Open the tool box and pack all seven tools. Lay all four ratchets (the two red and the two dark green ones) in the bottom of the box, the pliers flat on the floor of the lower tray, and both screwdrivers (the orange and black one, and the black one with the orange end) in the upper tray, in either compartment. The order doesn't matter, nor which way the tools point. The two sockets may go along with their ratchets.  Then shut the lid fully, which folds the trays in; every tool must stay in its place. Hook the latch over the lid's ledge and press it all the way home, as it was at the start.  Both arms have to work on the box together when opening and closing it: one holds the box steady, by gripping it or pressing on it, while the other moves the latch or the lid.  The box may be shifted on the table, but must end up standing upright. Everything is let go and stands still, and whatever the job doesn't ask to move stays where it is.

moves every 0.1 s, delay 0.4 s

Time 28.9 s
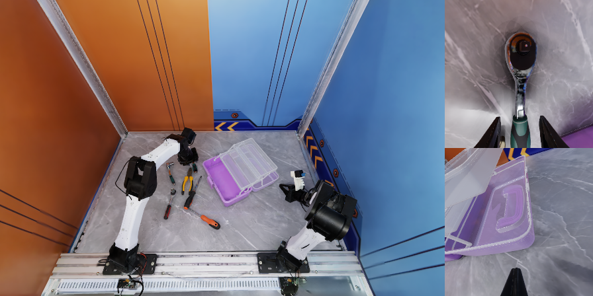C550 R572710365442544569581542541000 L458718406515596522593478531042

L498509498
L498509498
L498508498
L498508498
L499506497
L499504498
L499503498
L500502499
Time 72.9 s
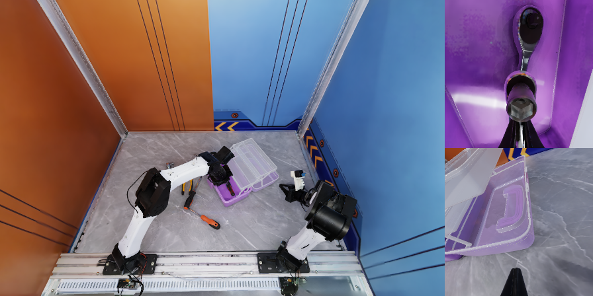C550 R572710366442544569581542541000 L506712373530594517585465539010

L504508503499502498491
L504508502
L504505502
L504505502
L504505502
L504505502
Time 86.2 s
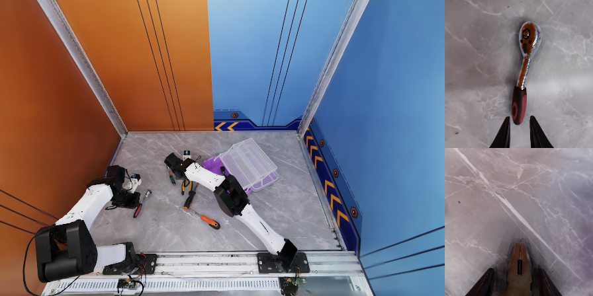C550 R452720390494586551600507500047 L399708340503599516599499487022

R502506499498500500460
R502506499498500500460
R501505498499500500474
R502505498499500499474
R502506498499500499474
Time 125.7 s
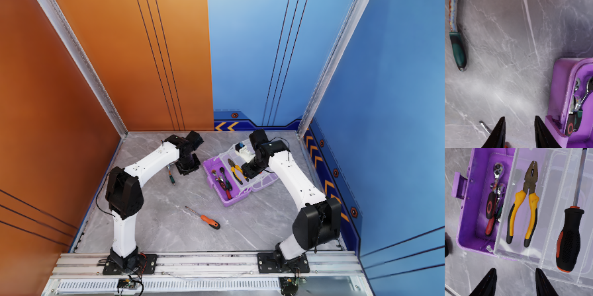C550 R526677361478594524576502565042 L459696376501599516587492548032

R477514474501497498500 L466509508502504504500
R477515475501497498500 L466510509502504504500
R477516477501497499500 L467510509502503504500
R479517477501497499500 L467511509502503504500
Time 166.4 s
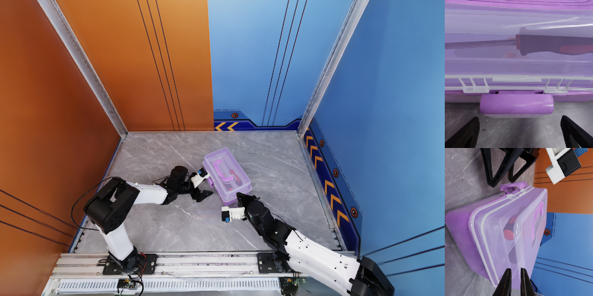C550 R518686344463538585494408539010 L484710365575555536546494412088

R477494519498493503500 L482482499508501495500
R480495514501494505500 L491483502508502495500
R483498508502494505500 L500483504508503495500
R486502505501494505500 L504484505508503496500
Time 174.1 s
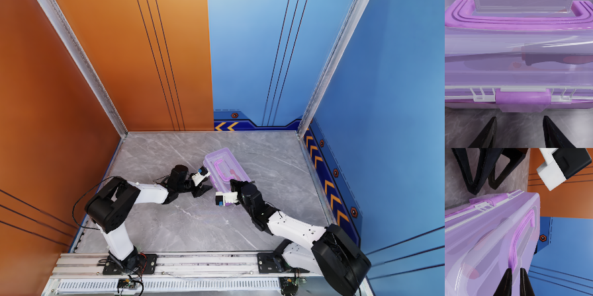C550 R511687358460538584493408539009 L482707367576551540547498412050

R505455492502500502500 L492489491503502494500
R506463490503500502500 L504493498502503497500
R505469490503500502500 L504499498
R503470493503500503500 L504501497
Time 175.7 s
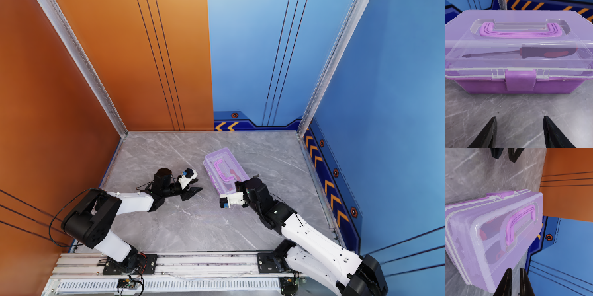C550 R516677349462551577485415550009 L474700362581542542546498411050

R497469505507501506500
R496469505508501507500
R496470505508501507500
R496470504507501506500
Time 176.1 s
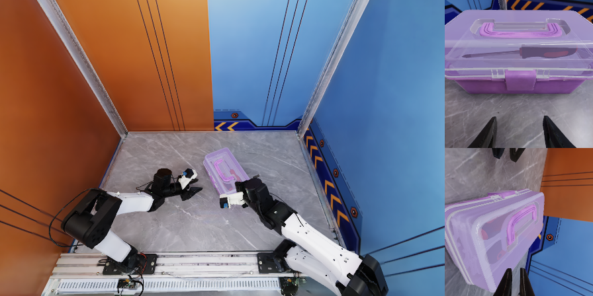C550 R516677349462552577484415550009 L474700362581542541546498411050

R497470505508501506500
R497470505508501506500
R497470505508501507500
R497470505508501507500
R497470505508501506500
R496470504508501506500
R496470504508501506500
R497470505508501507500
R497470505508501507500
R497470505508501507500
R496470504508501506500
R496470504508501506500
R497472505507501506500
R497474505506502506500
R498476505506501506500
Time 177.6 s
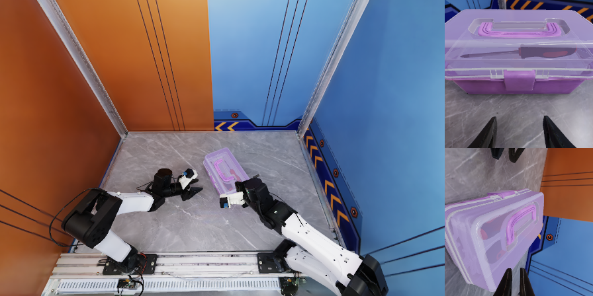C550 R516676349462552577484415550009 L474700362581542541546498411050

R498476505506501505500
R498477504506501505500
R497477504506501505500
R497477504506501505500
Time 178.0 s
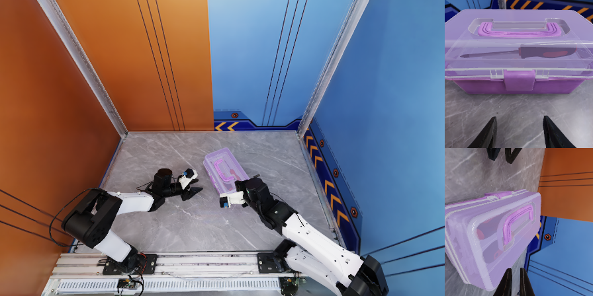C550 R515675349462551577485414549009 L474700362581542541546498411050

R497477504506501505500
R497477504506501505500
R498477504506501505500
R498477504506501505500
R498477504506501505500
R497477504506501505500
R497477504506501505500
R498479504506501505500
R498482504505501504500
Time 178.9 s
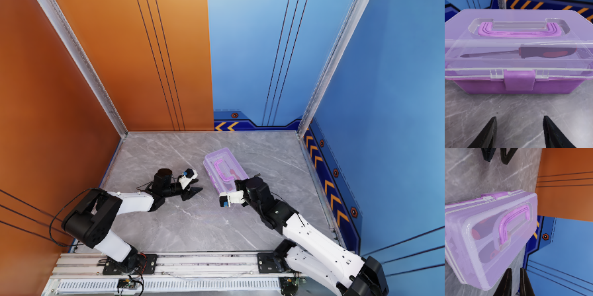C550 R515673350461549578486413548009 L474700362581542541546498411050

done
